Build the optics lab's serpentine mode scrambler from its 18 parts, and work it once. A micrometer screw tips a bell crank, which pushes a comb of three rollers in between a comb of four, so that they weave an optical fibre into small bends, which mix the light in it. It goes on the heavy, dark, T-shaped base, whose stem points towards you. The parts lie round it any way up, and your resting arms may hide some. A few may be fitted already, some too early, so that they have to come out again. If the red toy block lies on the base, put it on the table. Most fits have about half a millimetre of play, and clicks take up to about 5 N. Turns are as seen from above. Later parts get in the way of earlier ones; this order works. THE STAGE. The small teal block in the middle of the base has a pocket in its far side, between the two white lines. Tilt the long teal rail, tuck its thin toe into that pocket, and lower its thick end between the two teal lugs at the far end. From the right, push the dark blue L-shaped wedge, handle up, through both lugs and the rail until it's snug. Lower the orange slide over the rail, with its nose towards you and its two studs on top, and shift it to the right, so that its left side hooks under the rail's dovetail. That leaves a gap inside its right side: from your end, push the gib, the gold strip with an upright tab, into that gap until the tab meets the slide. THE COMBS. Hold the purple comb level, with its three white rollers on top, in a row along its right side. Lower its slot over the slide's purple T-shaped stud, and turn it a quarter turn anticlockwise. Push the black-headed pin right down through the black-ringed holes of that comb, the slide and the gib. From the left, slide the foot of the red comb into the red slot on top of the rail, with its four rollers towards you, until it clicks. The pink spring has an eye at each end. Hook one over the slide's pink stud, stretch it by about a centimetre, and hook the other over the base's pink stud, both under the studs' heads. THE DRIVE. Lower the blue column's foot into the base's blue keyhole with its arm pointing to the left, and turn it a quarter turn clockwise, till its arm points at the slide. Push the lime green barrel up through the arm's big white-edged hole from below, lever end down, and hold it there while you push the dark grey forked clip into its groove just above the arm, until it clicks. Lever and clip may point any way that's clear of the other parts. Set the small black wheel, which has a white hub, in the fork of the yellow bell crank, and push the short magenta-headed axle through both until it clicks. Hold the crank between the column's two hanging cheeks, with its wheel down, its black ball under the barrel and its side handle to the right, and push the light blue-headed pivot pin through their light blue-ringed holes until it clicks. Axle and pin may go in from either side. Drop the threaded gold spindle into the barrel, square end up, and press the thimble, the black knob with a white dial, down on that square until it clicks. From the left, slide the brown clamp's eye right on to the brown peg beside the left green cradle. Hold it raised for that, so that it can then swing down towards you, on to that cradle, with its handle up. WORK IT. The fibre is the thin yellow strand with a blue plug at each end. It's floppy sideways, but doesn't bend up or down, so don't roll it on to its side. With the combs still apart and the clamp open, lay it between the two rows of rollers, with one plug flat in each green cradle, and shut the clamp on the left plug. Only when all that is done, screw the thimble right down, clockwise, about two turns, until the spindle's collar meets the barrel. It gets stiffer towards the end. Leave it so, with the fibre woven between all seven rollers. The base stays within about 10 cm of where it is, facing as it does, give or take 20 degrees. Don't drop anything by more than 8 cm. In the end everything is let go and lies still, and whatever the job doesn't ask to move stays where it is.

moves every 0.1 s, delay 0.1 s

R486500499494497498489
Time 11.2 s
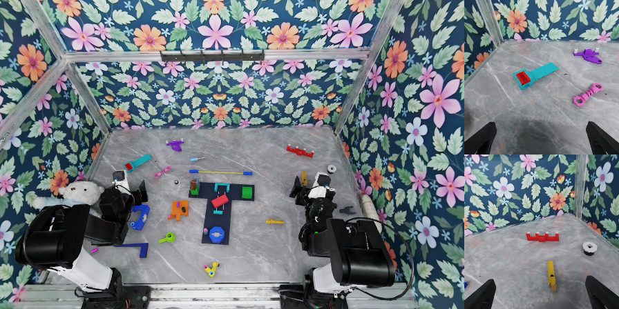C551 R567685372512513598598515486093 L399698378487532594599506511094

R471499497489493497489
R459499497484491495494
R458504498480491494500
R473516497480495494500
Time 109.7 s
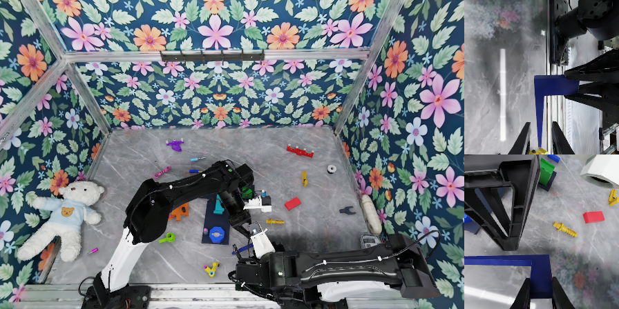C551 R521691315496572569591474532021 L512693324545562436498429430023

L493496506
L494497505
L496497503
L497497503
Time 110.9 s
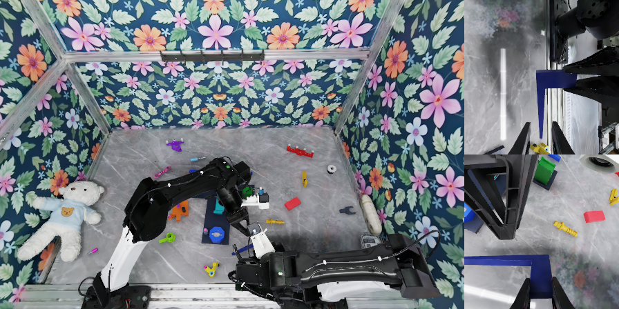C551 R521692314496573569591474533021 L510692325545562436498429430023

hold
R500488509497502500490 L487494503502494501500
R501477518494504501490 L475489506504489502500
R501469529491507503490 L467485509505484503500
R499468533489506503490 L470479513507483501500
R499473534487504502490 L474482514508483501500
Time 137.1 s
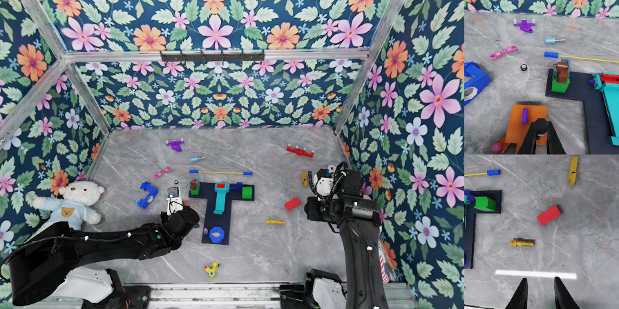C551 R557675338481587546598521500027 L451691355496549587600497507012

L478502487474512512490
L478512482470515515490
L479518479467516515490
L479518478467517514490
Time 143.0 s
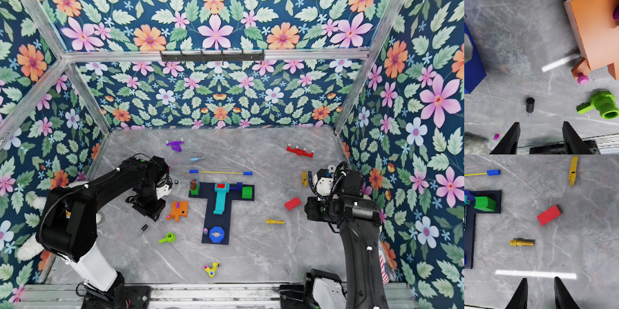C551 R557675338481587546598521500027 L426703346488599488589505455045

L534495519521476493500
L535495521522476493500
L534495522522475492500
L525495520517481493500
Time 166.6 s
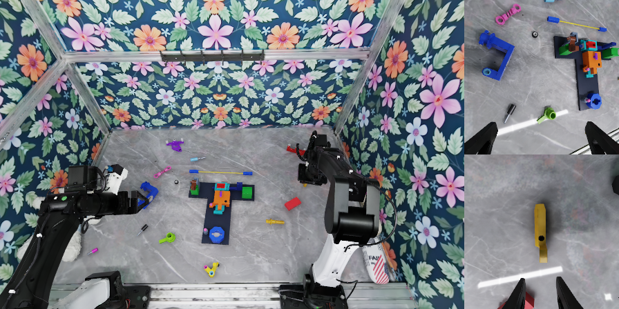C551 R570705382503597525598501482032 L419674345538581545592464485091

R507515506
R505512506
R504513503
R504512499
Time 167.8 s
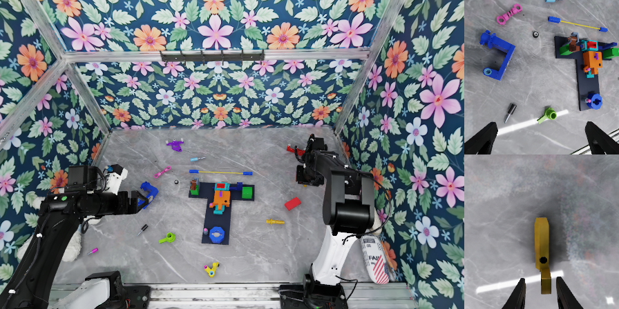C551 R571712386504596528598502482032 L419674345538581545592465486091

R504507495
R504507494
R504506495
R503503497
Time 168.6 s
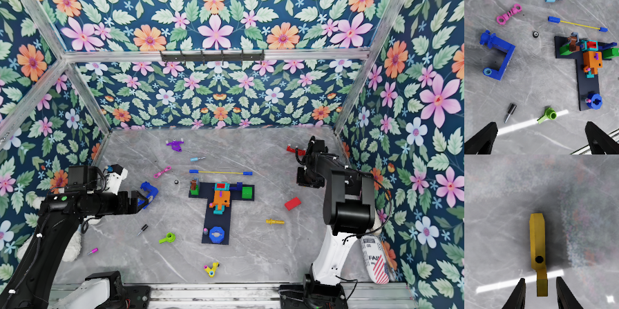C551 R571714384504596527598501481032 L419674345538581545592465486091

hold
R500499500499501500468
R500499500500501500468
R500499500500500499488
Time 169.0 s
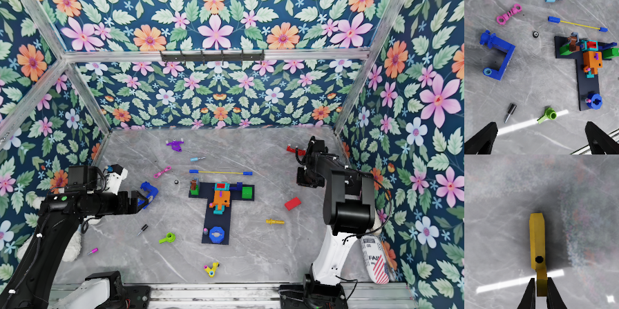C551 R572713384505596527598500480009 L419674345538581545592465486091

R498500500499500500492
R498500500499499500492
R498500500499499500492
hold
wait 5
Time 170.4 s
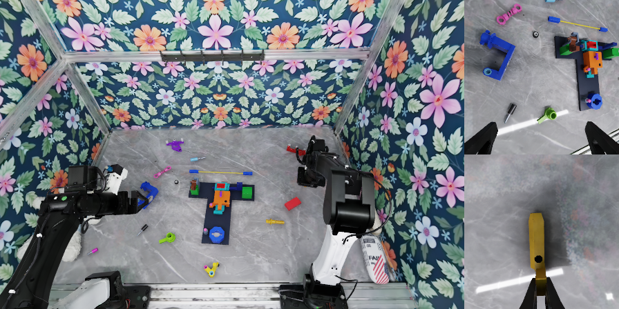C551 R572713383505597524598500480009 L419674345538581545592465486091

R472449487
R457442476503497500492
R449440471503498500492
R455452470
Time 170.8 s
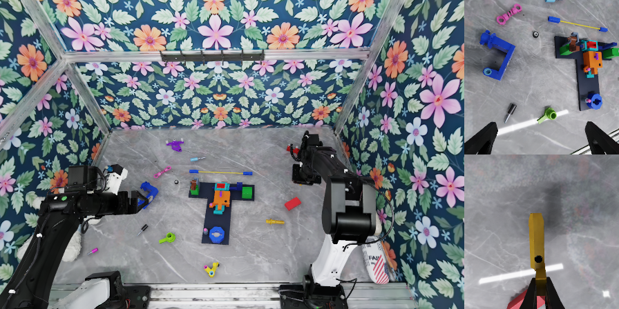C551 R560700379502597525599502485009 L419674345538581545592465486091

R462465470501502500492
R469474471
R481480478501503499492
R479483477501503499492
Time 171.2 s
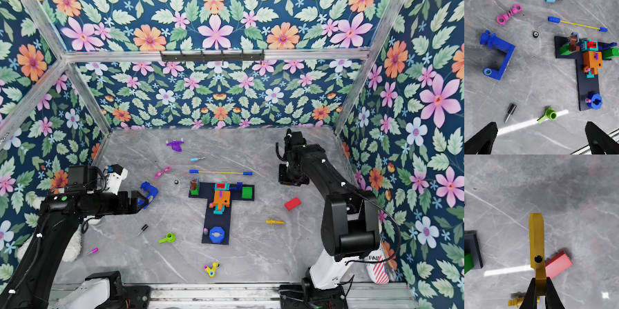C551 R547691372500597525599503488009 L419674345538581545592465486091

R476485475501502499492
R469485472
R477487477502502499492
R479491476502503499492
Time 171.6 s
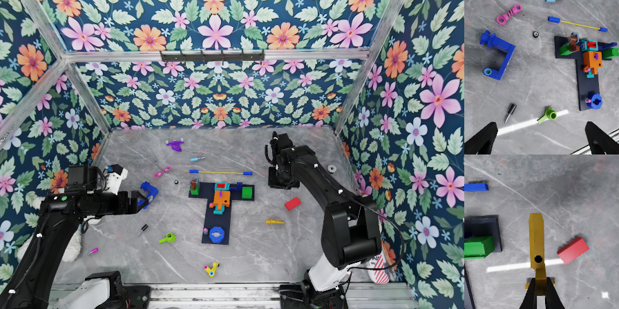C551 R536688366499597524599503490009 L419674345538581545592465486091

R478494475502503498492
R471495472502502498492
R477494478503502499492
R480497479503504499492
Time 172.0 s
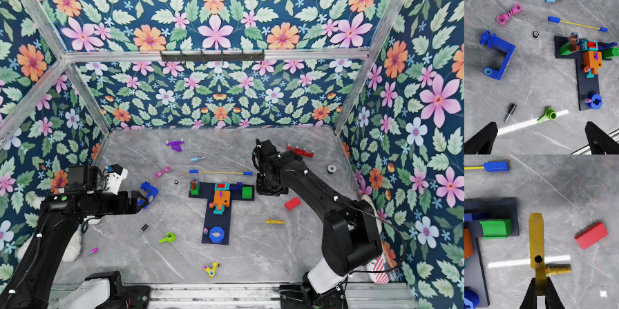C551 R525688359499597523600503493009 L419674345538581545592464486091

R480500478503504499492
R474502475503503499492
R479500480503502500492
R481503483504504500492
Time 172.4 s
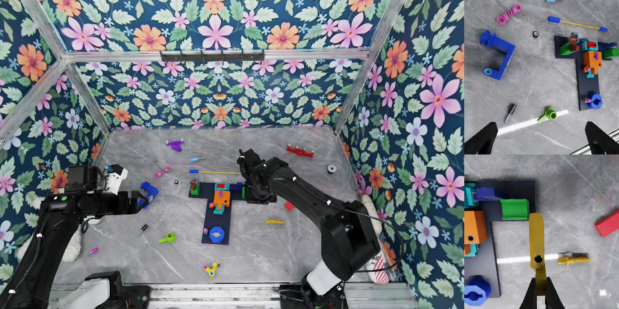C551 R516690352499597522600502494009 L419674345538581545592464486091

R480507483504504500492
R474512480503503499492
R478510485503502500492
R480515488503503499492
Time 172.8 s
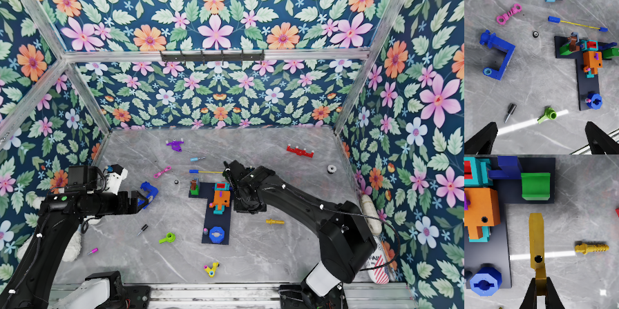C551 R507693345499598522600503495009 L419674345538581545592464486091

R480520487503504499492
R476523484503502499492
R481519487503502500492
R485517493504503500492
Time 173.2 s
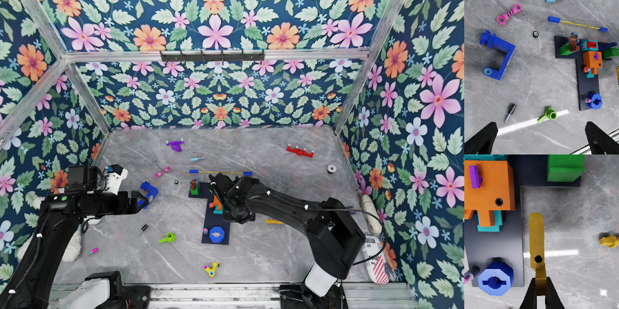C551 R499699340499598521600502496009 L419674345538581545592464486091

R489516497505504500492
R490517498504503500492
R492516497504502499492
R495511499504502499492
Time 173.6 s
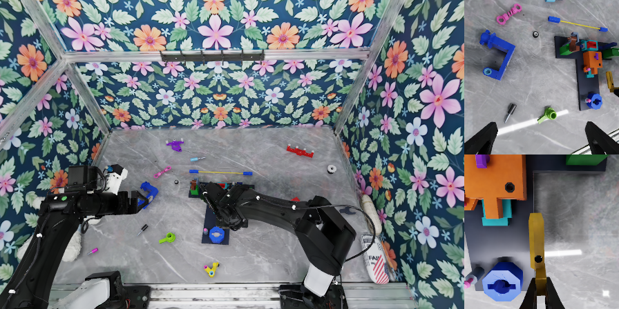C551 R495704338499598522600503495009 L419674345538581545592464486091

R496509501504502500492
R497508502503502499492
R498509503503502499492
R498509503503502499492
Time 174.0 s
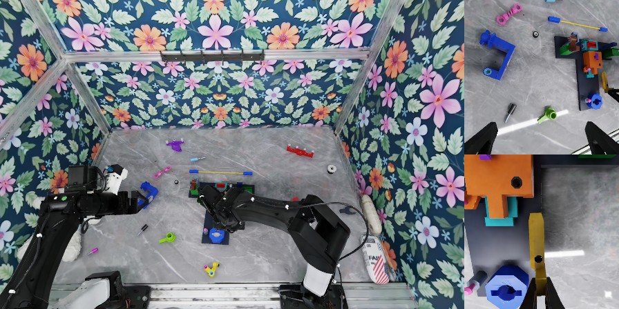C551 R493707338499598522600503494009 L419674345538581545592464486091

R496506503504501500492
R496504503504501500492
R498503502504501499492
R500502502503501499492
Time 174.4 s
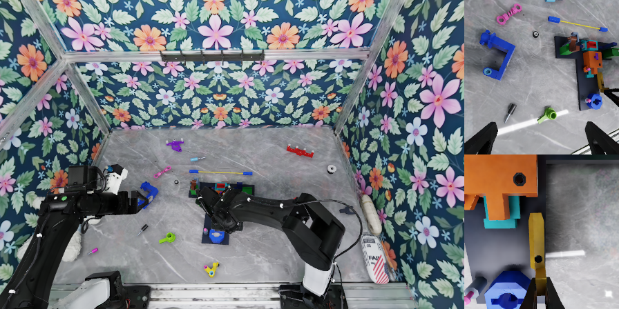C551 R492709338498597522600503494009 L419674345538581545592464486091

R501500503504501499492
R501498503504501499492
R501498503504501499492
R502498503503501499492
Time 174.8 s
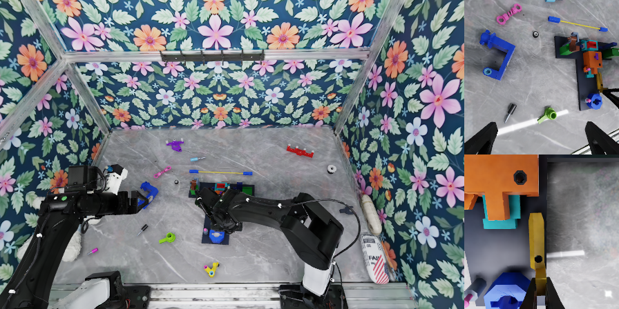C551 R492709339499597523600503494009 L419674345538581545592464486091

R501499502
R501499501
hold
hold
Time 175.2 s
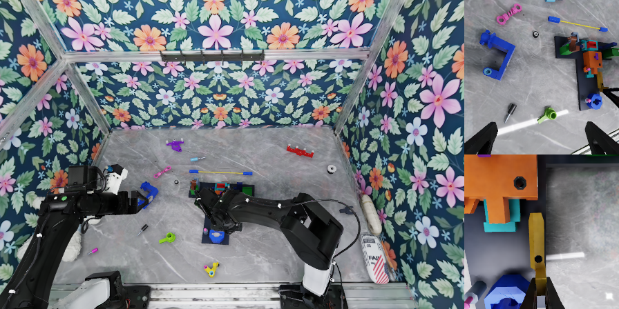C551 R492709339500597525600502493009 L419674345538581545592464486091

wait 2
R501503499
R501506500500500499492
R498506500
R495505502
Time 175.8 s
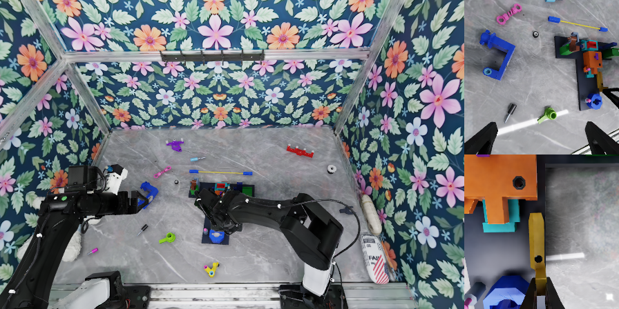C551 R492709339500597526600502493009 L419674345538581545592464486091

R495505501
R492504503
R489501504
R488500504
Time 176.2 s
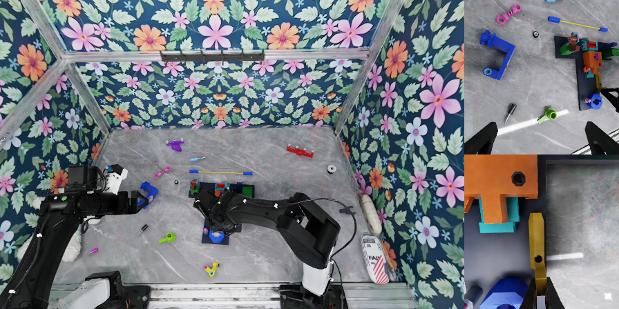C551 R491711339501597526600501493009 L419674345538581545592464486091

R491500503
R494500502
R495500502
R496500502
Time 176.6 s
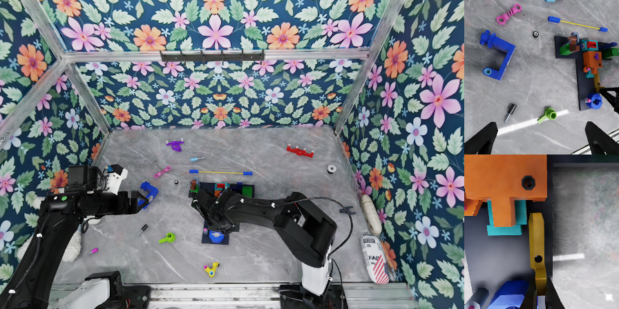C551 R490711340501597526600501493009 L419674345538581545592464486091

R496500502
R497500501
R498500500
hold
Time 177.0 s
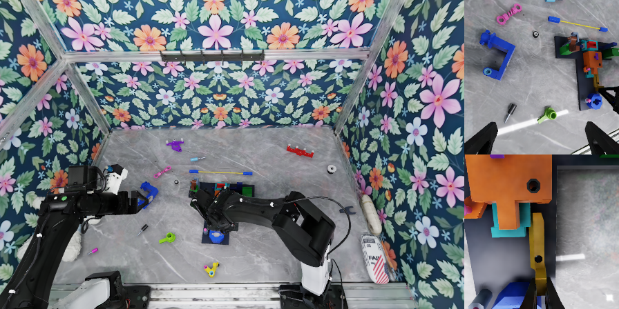C551 R489711340501597526600501493009 L419674345538581545592464486091

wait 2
R500501501
R501502504498500499492
R501502504
R502502503
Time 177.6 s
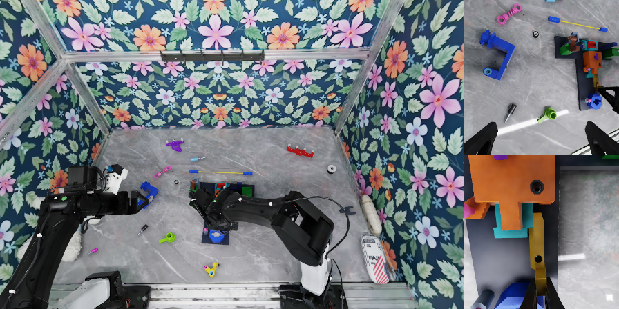C551 R488711341501597525600500493009 L419674345538581545592464486091

R501502503
R501502504
R501502504
R502502504
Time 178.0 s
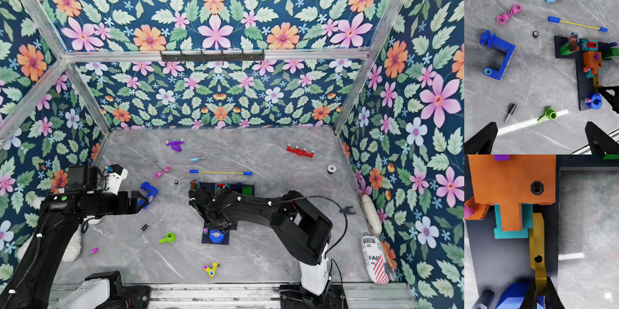C551 R488711341502597525600500493009 L419674345538581545592464486091

R502502504
R502502505
R502502505
R502502505
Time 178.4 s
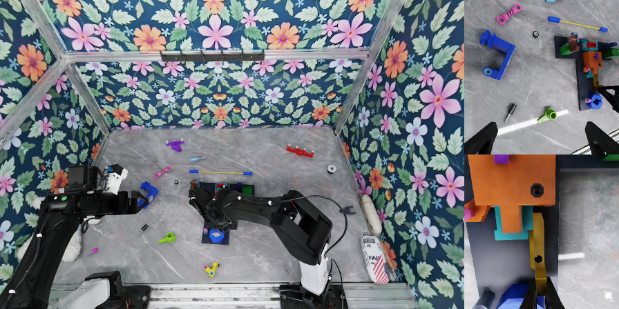C551 R488711341502597525600500493009 L419674345538581545592464486091

R502502505
R502502505
R502502505
R502502504
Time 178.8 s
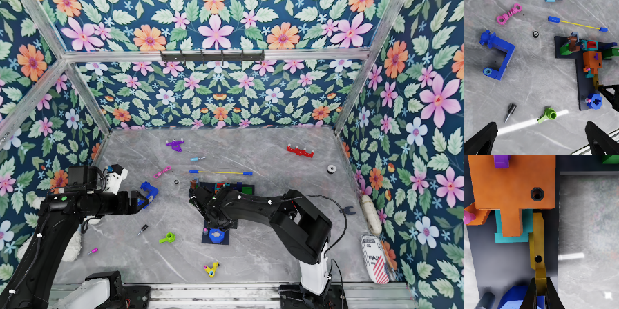C551 R488711342502597525600500493009 L419674345538581545592464486091

R501502503
R501502503
R501503505
R501503507
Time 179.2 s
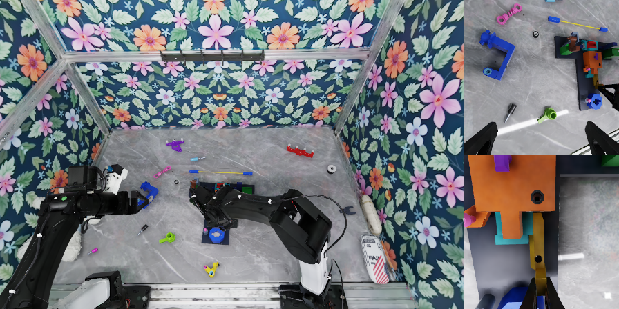C551 R488711343501597525600500493009 L419674345538581545592464486091

R501503508
R501503508501500500492
R501503506
R501503503
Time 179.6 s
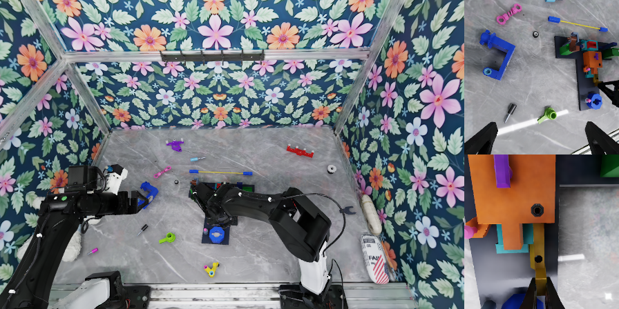C551 R489711345501597525600501493009 L419674345538581545592464486091

R501503502
R500503501
R500503501
R500503501
R501503501
R501503500
R502503500
R502503500
R501502500
R501502499
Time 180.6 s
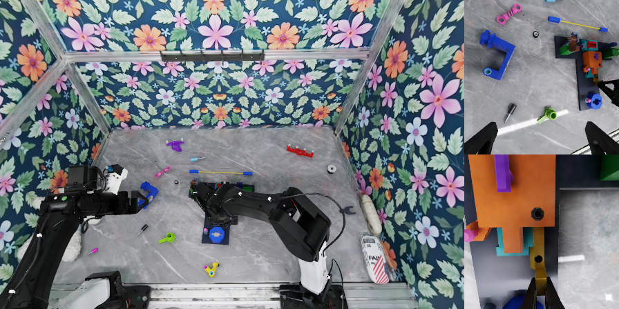C551 R489711346501597526600501493009 L419674345538581545592464486091

R501502499
R502502499
R501501502
R500500506499501500492
R500500510
R500500512
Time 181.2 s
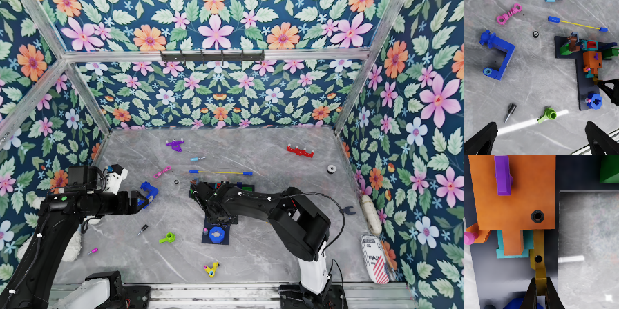C551 R489711347502597526600500492009 L419674345538581545592464486091

R500499512
R500499511
R500499511
R499499511
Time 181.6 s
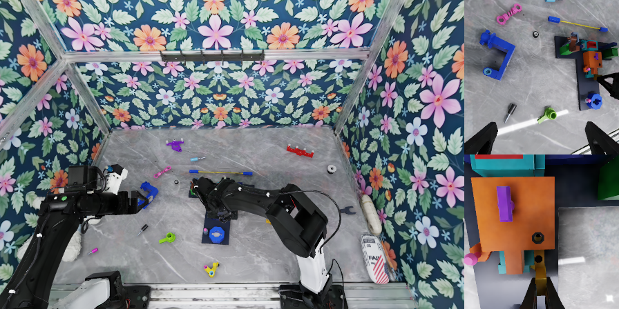C551 R489711351502596526600500492009 L419674345538581545592464486091

R499499511
R499498511
R500498511500500501492
R499498511
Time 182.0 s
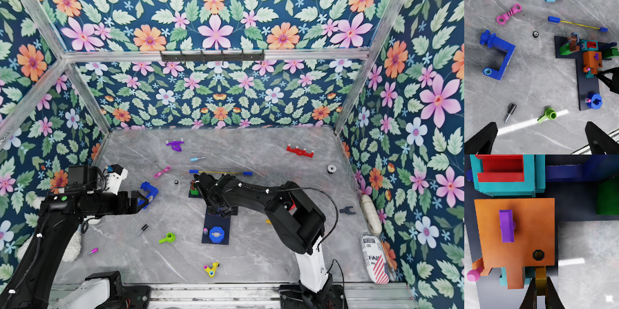C551 R489711355502596526600500492009 L419674345538581545592464486091

R499498511
R499498512
R500498509
R499500503499500501492
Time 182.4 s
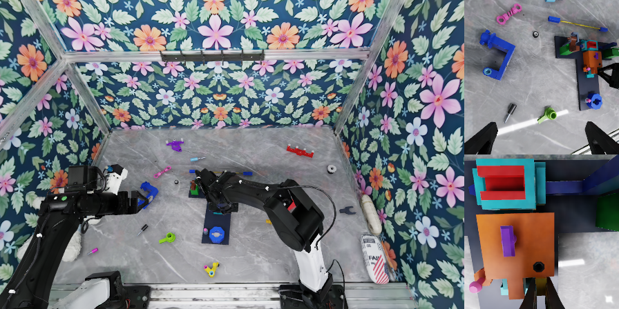C551 R489711358502596526600500492009 L419674345538581545592464486091

R499501497497499501492
R499502494496499500492
R499503494496499500492
R498502495497499501492
R498502495497499501492
R498502495497499501492
R498502495497499501492
R498502495497499501492
R499502496
R499502496
R499502496
R499502496
R499502496
R499502496
R498502496
R499502496
R499502496497499500514 L500500500500500500460
R499502496497499500507 L500500500500500500460
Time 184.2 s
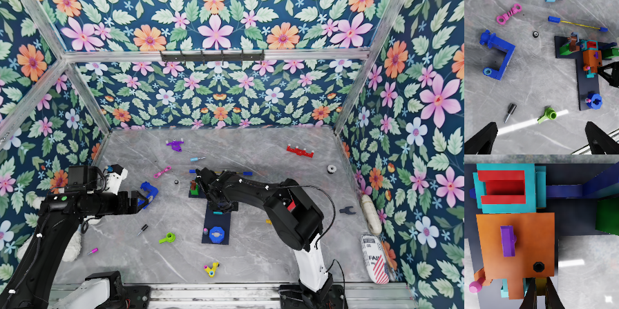C551 R489711358502597526600500493010 L419674345538581545592464486073

R499501496 L500500500500500500469
R499499497 L500500500500500500489
R500499497 L500500500500500500495
R500499498
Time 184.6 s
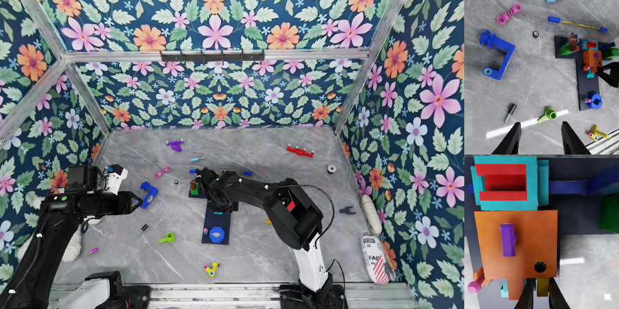C551 R489712357501597524600501494016 L419674345538581545592464486043

hold
hold
hold
hold
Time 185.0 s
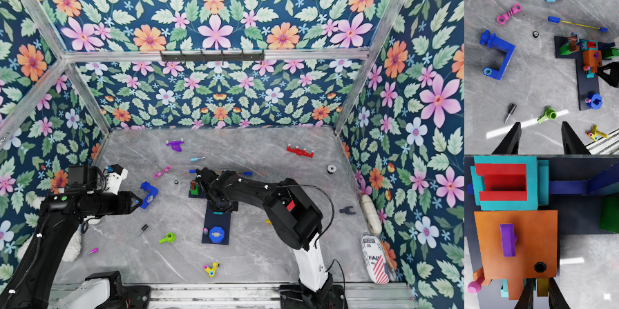C551 R489712357501597524600501494016 L419674345538581545592464486043

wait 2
R502497501502501500500 L501502513502499501500
R503494503503501500500 L502503526503497503500
R502491502503501500500 L503506540504496505500
R501489500 L501505549506494506500
R500487499 L499500553509493507500
